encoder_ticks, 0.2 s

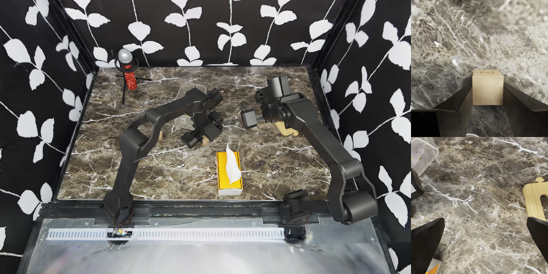R joints 17 74 63 -44 0 0, 322 -203 181, 54 18 -82, 31 -95 0, 86. L joints -41 128 102 -65 8 93, 303 5 30, -10 -9 -99, -71 70 0, 25. Camera -152 -13 859, 49 1 -87, 0 -100 -1
2247,2893,2767,1547,2046,2044,86,1576,3502,3213,1303,2138,3110,25

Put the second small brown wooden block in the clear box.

2247,2893,2767,1547,2046,2044,86,1576,3498,3229,1285,2138,3109,0
